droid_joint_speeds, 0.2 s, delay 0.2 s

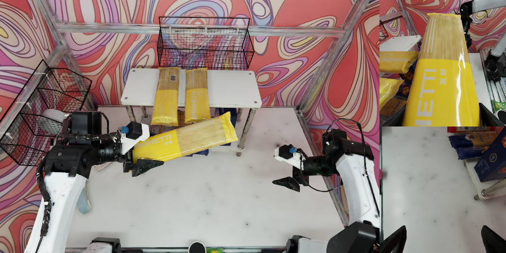R joints -17 75 69 -81 -46 -93, 239 -250 228, 26 69 -68, 96 -27 9, 93. L joints -4 64 78 -60 65 53, 217 137 383, 24 -93 -30, -97 -20 -16, 77. Camera -115 51 891, 63 -1 -78, 0 -100 1

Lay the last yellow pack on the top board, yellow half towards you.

[-0.01, -0.01, -0.01, 0.02, -0.03, -0.01, 0.00, 0.02, -0.44, -0.09, 0.58, -1.17, -1.10, 0.38]
